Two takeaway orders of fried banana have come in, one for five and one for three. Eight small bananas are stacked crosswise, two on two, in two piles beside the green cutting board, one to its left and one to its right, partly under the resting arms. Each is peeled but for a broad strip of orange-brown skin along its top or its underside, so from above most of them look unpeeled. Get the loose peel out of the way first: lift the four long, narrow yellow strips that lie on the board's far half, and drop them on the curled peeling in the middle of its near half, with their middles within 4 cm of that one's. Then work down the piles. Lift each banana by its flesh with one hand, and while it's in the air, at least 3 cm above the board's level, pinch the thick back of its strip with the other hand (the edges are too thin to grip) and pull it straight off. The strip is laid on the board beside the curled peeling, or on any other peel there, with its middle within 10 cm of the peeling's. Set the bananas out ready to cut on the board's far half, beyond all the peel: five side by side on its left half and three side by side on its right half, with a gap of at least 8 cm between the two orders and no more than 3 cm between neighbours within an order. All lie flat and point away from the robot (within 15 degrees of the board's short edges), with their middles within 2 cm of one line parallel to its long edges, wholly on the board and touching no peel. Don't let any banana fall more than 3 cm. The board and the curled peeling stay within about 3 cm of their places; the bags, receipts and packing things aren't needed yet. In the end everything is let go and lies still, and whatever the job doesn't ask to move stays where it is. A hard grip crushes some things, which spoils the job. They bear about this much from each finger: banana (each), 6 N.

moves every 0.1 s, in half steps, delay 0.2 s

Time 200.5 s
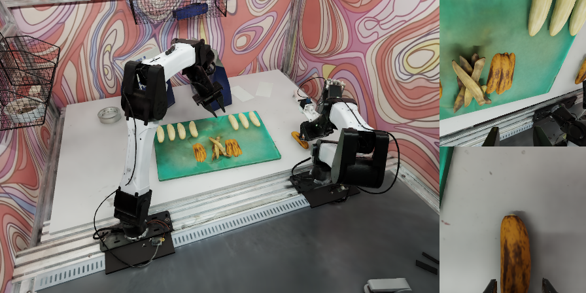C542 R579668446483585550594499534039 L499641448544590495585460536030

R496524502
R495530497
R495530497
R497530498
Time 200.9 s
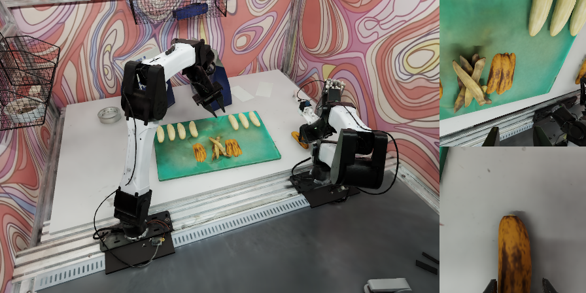C542 R579670447482584551594499534039 L499641448544590495585460536030

R497528498
R497522498
R495518497
R495514497
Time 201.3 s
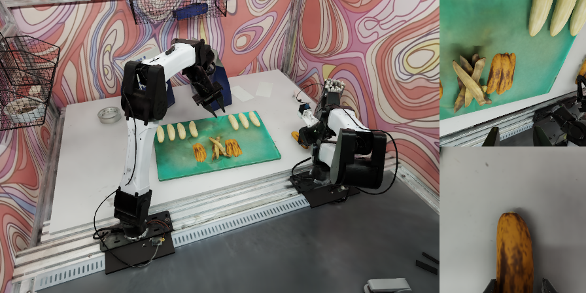C542 R579673447482584552594499534039 L499641448544590495585460536030

R496514495
R496514495
R494516494
R496512495
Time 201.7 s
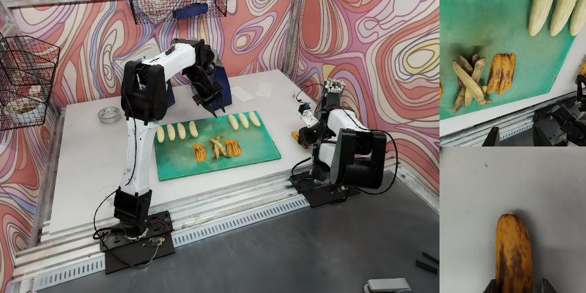C542 R579673447482584552594499534039 L499641448544590495585460536030

R498508496
hold
hold
hold
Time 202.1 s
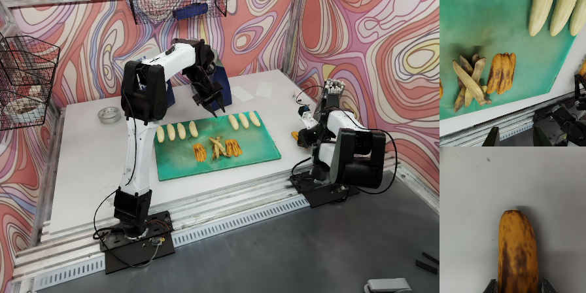C542 R578674447481584551594500535039 L499641448544590495585460536030

R501502498500500500490
R501500498500500500490
R500500500500500500493
hold
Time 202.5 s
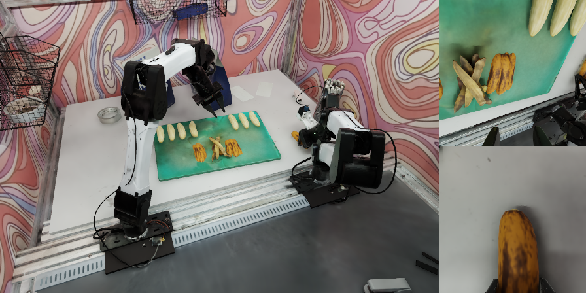C542 R578675446481584551594500535030 L499641448544590495585460536030

hold
hold
R500500500500500500494
R500500500500500500494
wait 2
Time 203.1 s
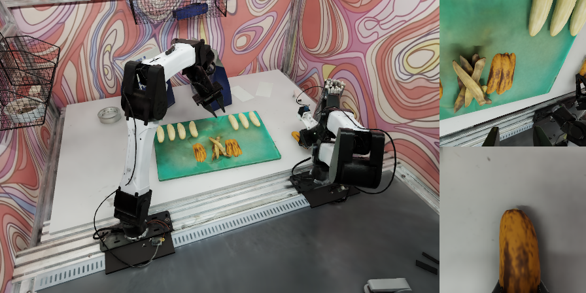C542 R578675446481584551594500535025 L499641448544590495585460536030

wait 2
R499476506
R497454510
R472438512508500498500
R450430510518500497500
R454450504516504496500
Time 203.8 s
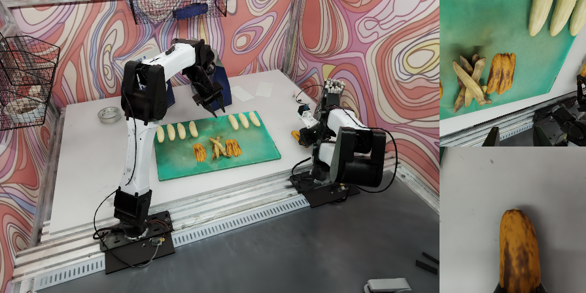C542 R574670447478583552592499540025 L499641448544590495585460536030

R463464500517516498500
R467472504518524497500
R451470504528520495500
R448470509533522498500
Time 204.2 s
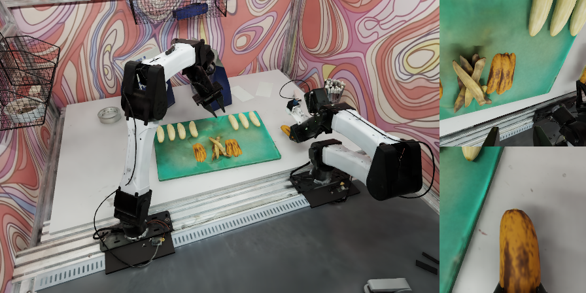C542 R562666444474580555586493550025 L499641448544590495585460536030

R451468520539530500500
R448468526543532502500
R455466530543532506500
R443454532546528513500 L508498498
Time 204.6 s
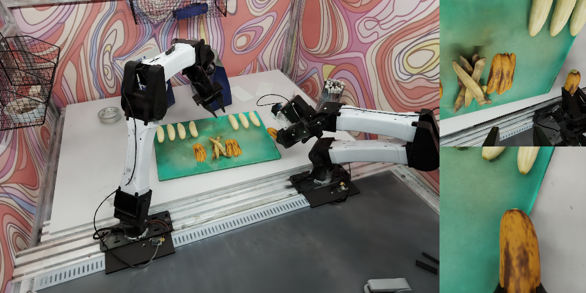C542 R551666441477575562582481553025 L499641448544590495585460536030

R431444532549526519500 L517498494
R422442524547518518500 L522498494
R409436521548514521500 L530496492
R410436520547512523500 L538494490
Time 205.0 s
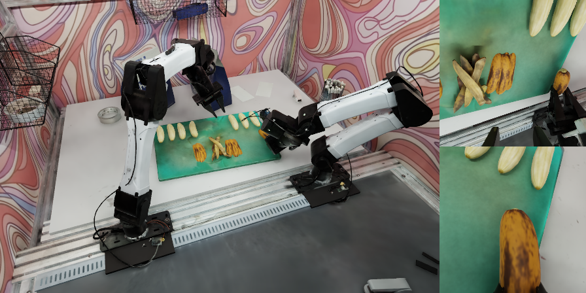C542 R542666441482566573582469548025 L500641448544590495584461537030

R414436517545510522500 L540494491
R437444517537510519500 L532494497
R450448515532510516500 L526494503
R458452513529510514500 L523494504
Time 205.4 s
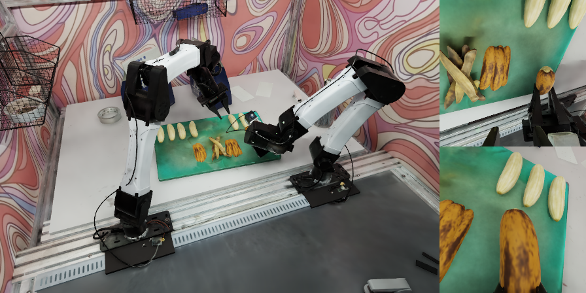C542 R531664441480555581582464545025 L504641446544590494585461537030

R458456508528508512500 L523496504
R463460509526506511500 L524498502
R472462509524506511500 L521500503
R476462509522506510500 L519502504
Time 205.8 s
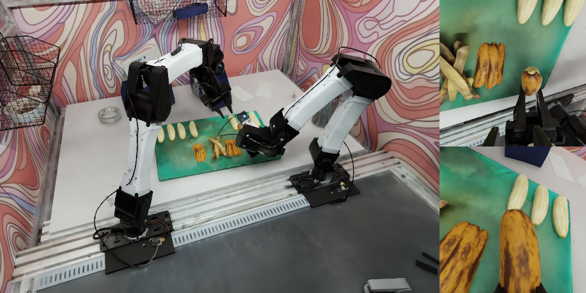C542 R525662441480548585583462541025 L506640445544590495584461537030

R474462508521506508500 L519504504
R475464507522504506500 L519502504
R475466507520504505500 L519502504
R483468506519504504500 L518502506
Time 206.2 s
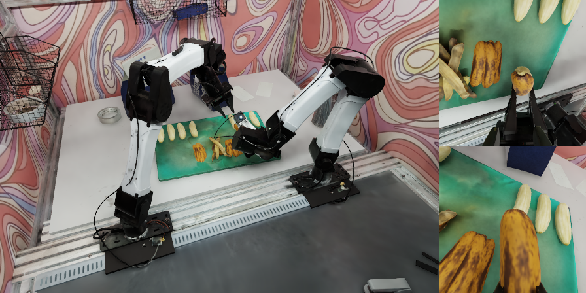C542 R522661441479545587583462540025 L507640445544590495584461537030

R487468506516506505500 L515502506
R492468507515506506500 L511504504
R496470507516506505500 L511504504
R498472508514506504500 L511504504
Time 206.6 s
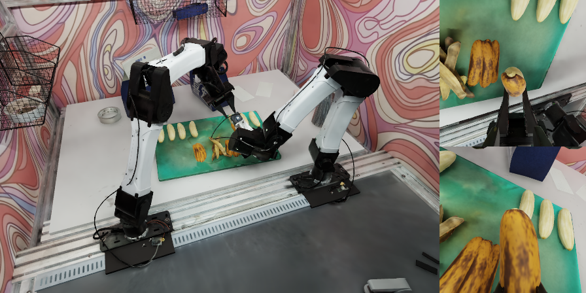C542 R520660441478543588583461540025 L508640445544590495584461537030

R498472508514506504500 L511504504
R498476508511504504500 L510504503
R501484505508504502500 L505502503
R502490504506502501500
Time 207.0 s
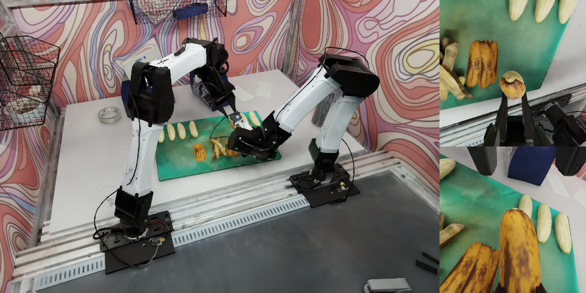C542 R519658442479539590584461537025 L509640445544590495584461537030

R502494501
hold
hold
hold
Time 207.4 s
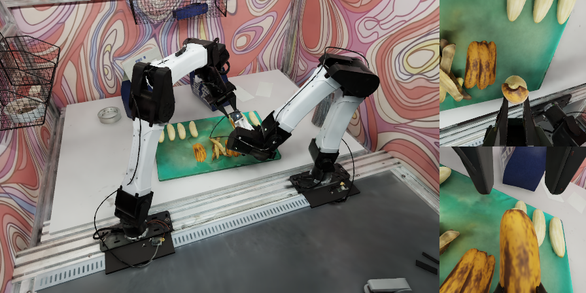C542 R520656442480537591585460535025 L509640446544590495584461536030

hold
L506512497
L513522494
L518532489498502499500
L518538485
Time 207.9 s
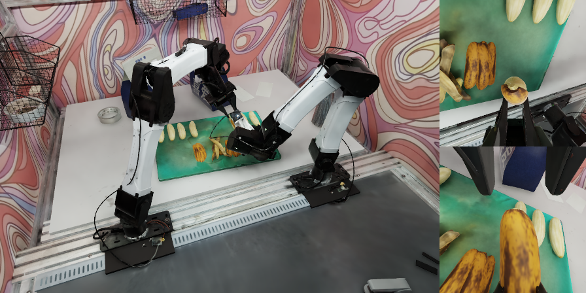C542 R519656442480537591585460535025 L510640446544590496584460536030

L516532488
L514526492
L510522494
L508520498
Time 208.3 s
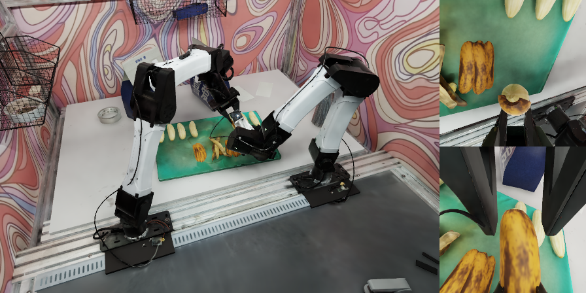C542 R519656442480537591585460535025 L513646444544590495585460536030

L505520499
L504522500
L504528498
L500526496
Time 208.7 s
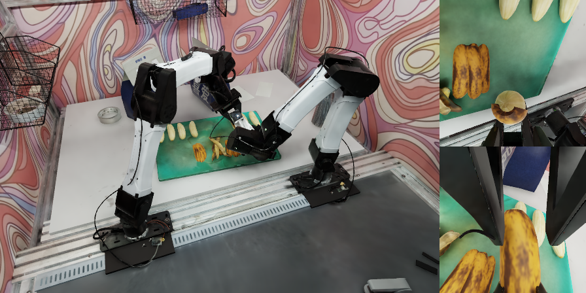C542 R519656442480537591585460535025 L514647445545589496584459535030

L500522493
L498516492
L498514492
L496514491
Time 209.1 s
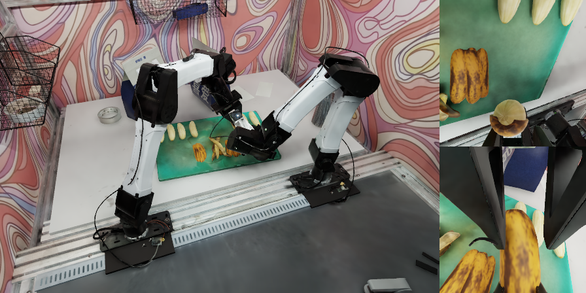C542 R519656442480537591585460535025 L515648446545589496584459535030

L497514489
L498510492
L500504496
hold
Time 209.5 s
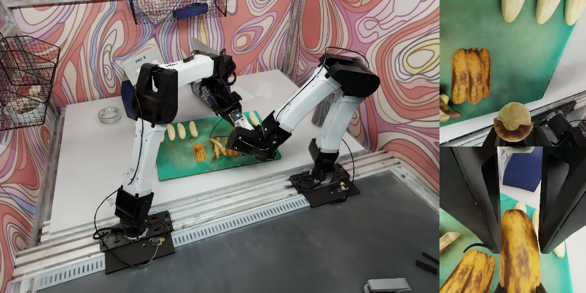C542 R519656442480537591585460535025 L515650445544590495584460536030

hold
hold
L500500500501500498490
L500500500501500498490
L500498500501500498494
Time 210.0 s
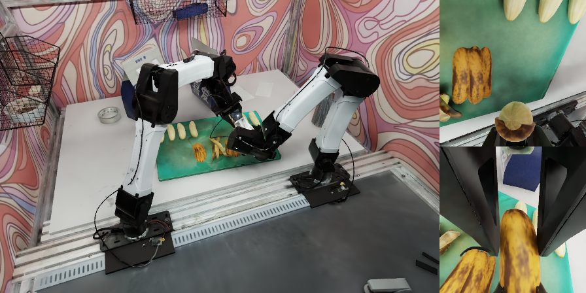C542 R519657442480537591585460535025 L515650445544590495584460536027

L500494500
L500494500
L500494500
L500492500501500498494
L500492500501500498494
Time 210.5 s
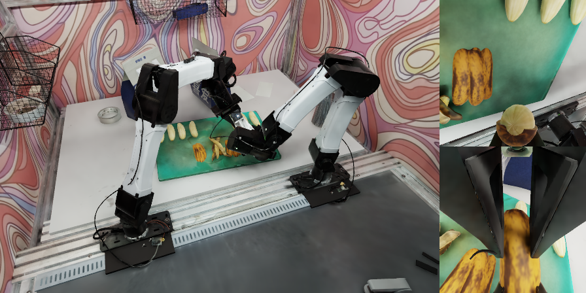C542 R519657442480537591585460535025 L515651445544590495584460536021

L498494499
L497494498
L497494498
L497494498
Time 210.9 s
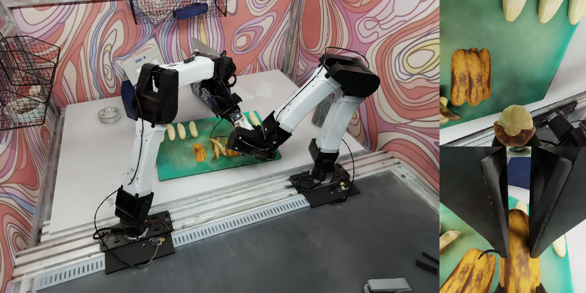C542 R519657442479537591585460535025 L515651445545589495584460536017

L498490496
L497484494
L496478491
L493472489
L481456501
L467440513
L456430528
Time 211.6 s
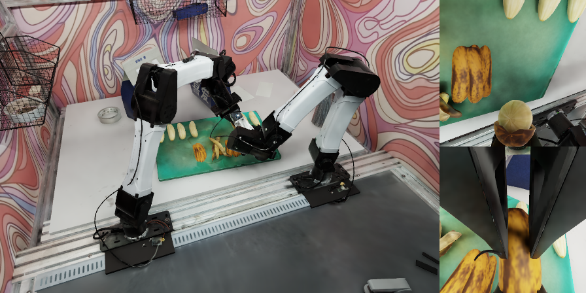C542 R519656442479537590585461535025 L514648443545589495584460536017

L443430539502502501500
L428476516495506513500
L422530487486512524500
L421568466479514532500
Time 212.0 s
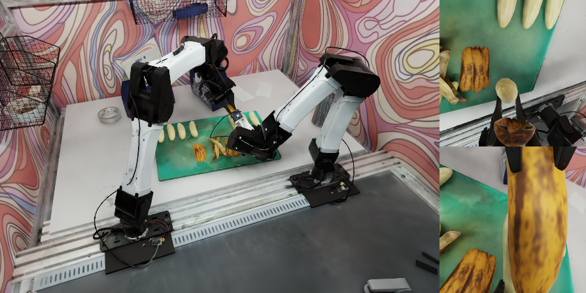C542 R519657442479537591585461535025 L507634450547588501583456535017

L417576464482514536500
L411568470487514534500
L411556474493514533500
L417550473494516534500
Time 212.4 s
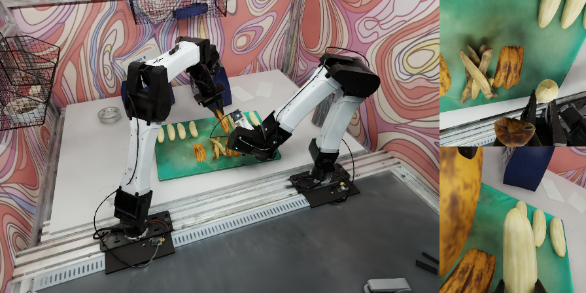C542 R519657442479537591585460535025 L496644444533594489590473534017

L424548472499518534500
L441540478499516530500
L459548479499514530500
L477554484500514528500
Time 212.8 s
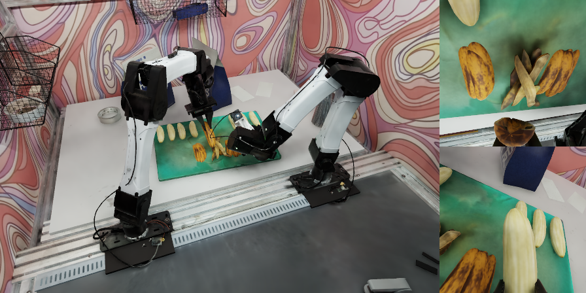C542 R519657442479537591585460535025 L485654438516597481595490530017

L485542489501510522500
L493526496502508513500
L494512506503506506514
L493508505501504505514
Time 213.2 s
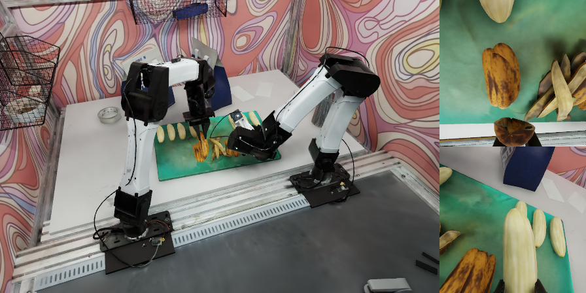C542 R519657442479537591585460535025 L483659435508598481597497526017

L492508502500504507509
L492508502499502506500
L493506500
L496506500
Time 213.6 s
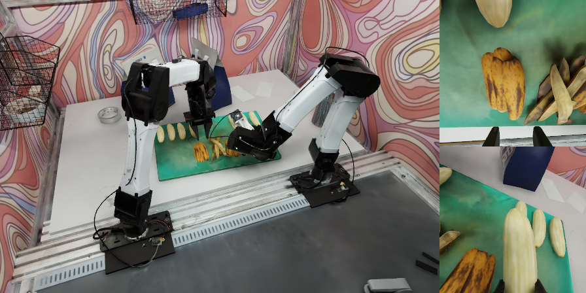C542 R520657442480537591585460535025 L483659436506598482597498526030

L498484499
L499464497
R481504512490504501500 L500452500
R465504524479508504500 L499450497
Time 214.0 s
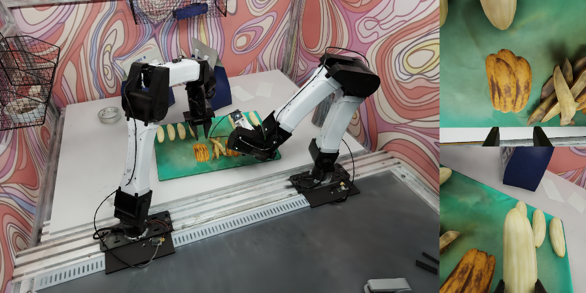C542 R519657442480537591585460535025 L482656437506598483597499525030

R444506533467512509500 L470462485499500502500
R435508536461512512500 L441472475501500505500
R447516525464506510500 L438478471
R455522518464506507500 L426464480511500502500
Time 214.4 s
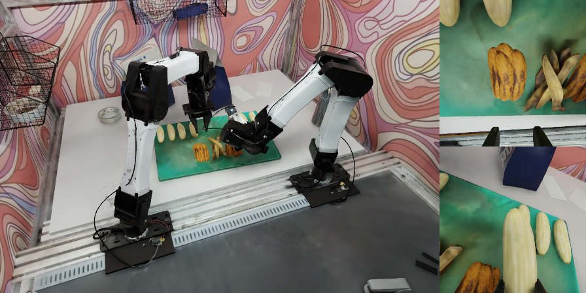C542 R513655447485544588588466532025 L480653435504598482597500524030

R459524515464504507500 L423460486516500500500
R451520520462508510500 L413464482516502500500
R464516514469506510500 L436472491513502501500
R463516511467506509500 L438474495515502502500
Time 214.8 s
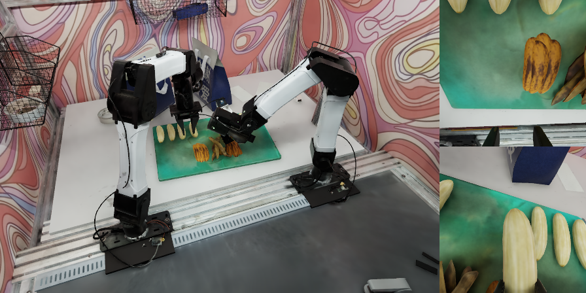C542 R505657453487557582591473532025 L466648431503599486597501525030

R462518513465506508500 L435478493515502502500
R454516520463508511500 L418474485515502502500
R464514514469508510500 L433474492515500502500
R463516511467508509500 L437472494518502501500
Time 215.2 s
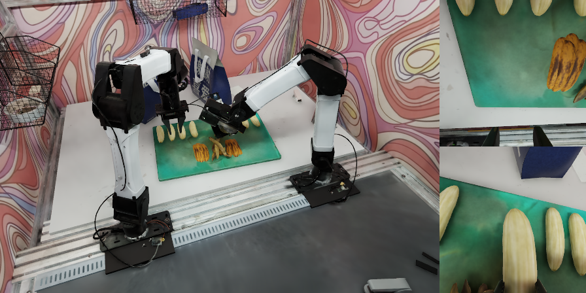C542 R499658456489566575593480531025 L455645428501600491597501526030

R460516514464508510500 L434476490515504502500
R454516520463510511500 L425476487515504502500
R446516526456512512500 L441478494513502501500
R442518524454514512500 L472484500511504502500
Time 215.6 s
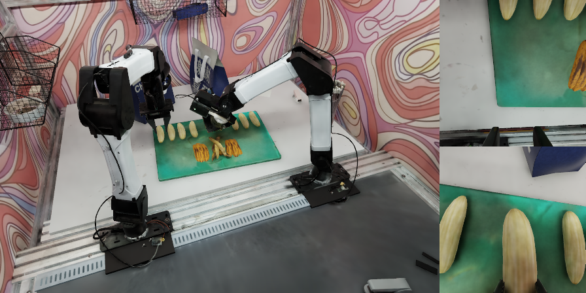C542 R492659461490574566595487528025 L445642426500600497597501526030

R453518514459510511500 L495492504507504500500
R471532502465508508500 L500498504
R483544493470504504500 L500496504
R482548494475504504500 L500496504
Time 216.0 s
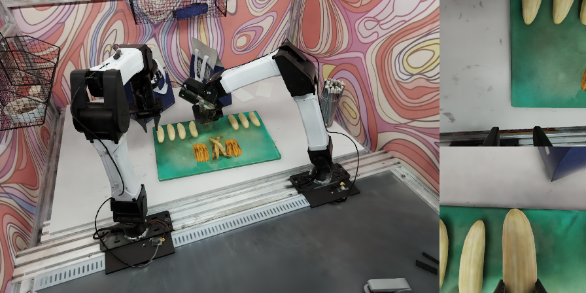C542 R485660465490582557597495524025 L442641426500600498597501525030

R482538499478504506500 L501496503
R487528499484504507500 L501496503
R488520497488504509500
R489518498491502508500
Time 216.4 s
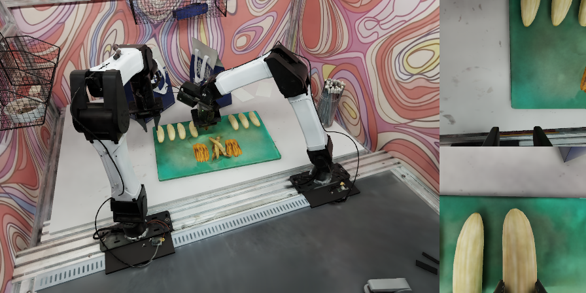C542 R484667465492586550597495523025 L442640426500600500597500524030

R489522498491502508500
R492528498492502507500
R494532499492502507500
R497530498493502505500
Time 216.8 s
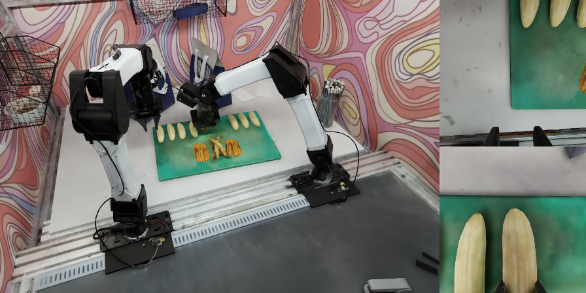C542 R483668465491586550597497523025 L442640426500600501597500524030

R498524496493502505500
R497518498493502505500
R498516496493502505500
R498516496493502505500
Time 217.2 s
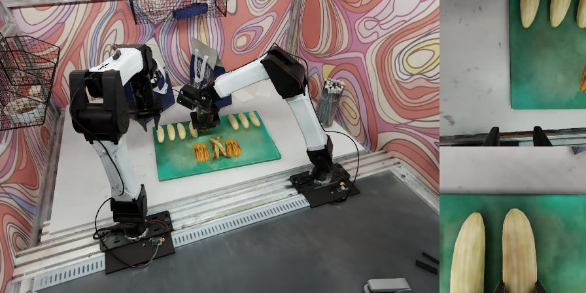C542 R483669465491586550597497523025 L442640426500600501597500524030

R499516497491502504500
R499514497492502502500
R499510497494502503500
R499504497
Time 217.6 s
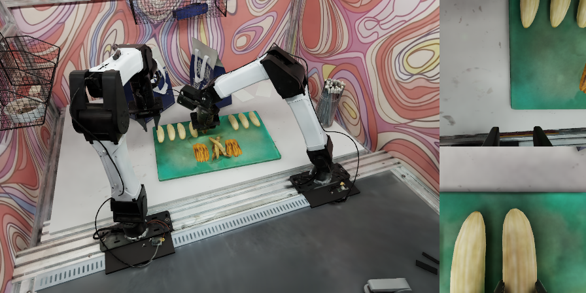C542 R483671465490587548597499522025 L442640426500600501597500524030

hold
hold
hold
hold
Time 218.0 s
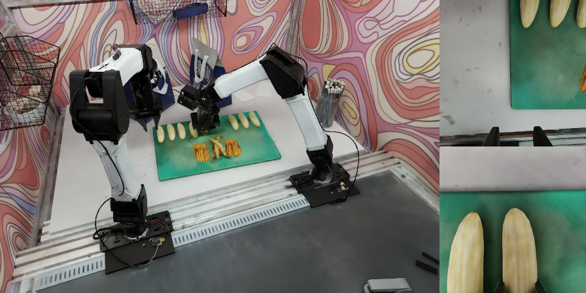C542 R483671465490587547598500522025 L442640426500600501597500524030

hold
hold
R501498498501498498511
R501498498501498498511
